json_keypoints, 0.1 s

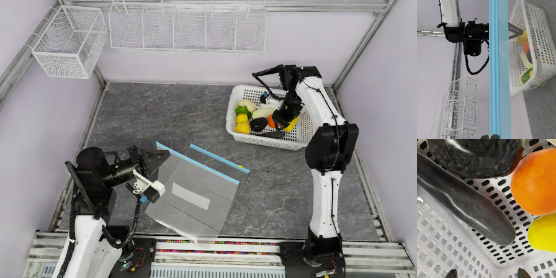R 444 -244 107, -3 1 -100, 74 -67 -3, 45. L 217 160 266, 49 -87 -8, -9 4 -99, 3. Camera -87 29 845, 53 1 -85, 3 -100 0
{"right": {"points": [448.0, -244.1, 226.5, 420.0, -221.8, 107.5, 467.7, -265.2, 105.6]}, "left": {"points": [158.0, 264.2, 275.3, 216.0, 160.6, 254.3, 218.1, 159.7, 277.1]}}

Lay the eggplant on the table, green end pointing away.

{"right": {"points": [445.8, -249.4, 233.6, 417.5, -230.0, 114.1, 478.0, -254.3, 113.6]}, "left": {"points": [158.0, 264.2, 275.4, 216.1, 160.5, 255.9, 218.0, 159.8, 275.8]}}
